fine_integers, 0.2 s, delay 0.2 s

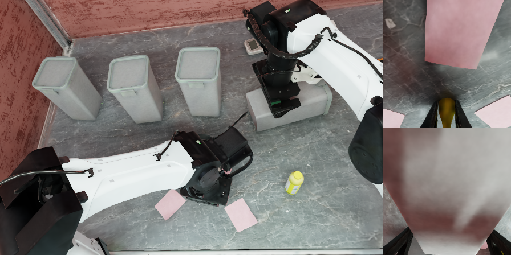R 409 -61 86, 2 6 -100, -95 -30 -4, 92. L 182 85 16, 0 0 -100, -19 -98 0, 19. Camera 8 4 697, 46 18 -87, 8 -98 -16
40916,-6094,8560,-24863,18210,317,9201,18179,8464,1554,31231,-2978,29,1883

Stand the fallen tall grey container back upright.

40857,-6047,7078,-25133,18252,515,9190,18067,8664,1354,31330,-2939,-88,572
